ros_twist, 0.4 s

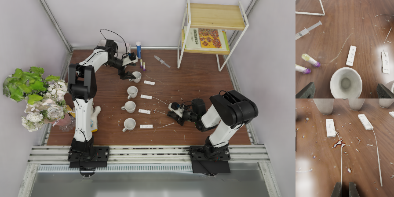R 221 -121 13, 34 80 -49, 93 -37 3, 13. L 464 88 102, 1 -78 -62, -100 0 -1, 93. Camera -150 15 874, 48 -1 -88, -1 -100 1

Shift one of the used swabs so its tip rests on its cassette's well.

right_twist: {linear: {x: 0.000, y: 0.000, z: 0.000}, angular: {x: -0.01, y: -0.01, z: 0.00}}
right_gripper: {position: 0.005}
left_twist: {linear: {x: 0.000, y: 0.000, z: 0.000}, angular: {x: 0.00, y: 0.00, z: 0.00}}
left_gripper: {position: 0.093}
